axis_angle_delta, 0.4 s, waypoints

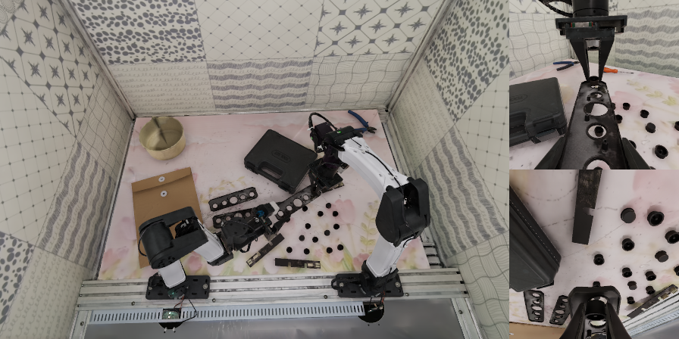R 288 -154 129, -11 16 -98, -83 -56 0, 20. L 206 -32 124, 56 -82 -9, -83 -56 -4, 49. Camera -139 38 977, 51 2 -86, -1 -100 -2

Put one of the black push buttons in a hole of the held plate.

right position: -0.5 0.3 -0.5; rotation: 0.29 0.96 0.00 2.7; gripper: 1.5
left position: 0.0 0.0 -0.1; rotation: 0.84 0.43 0.33 0.3; gripper: 2.5
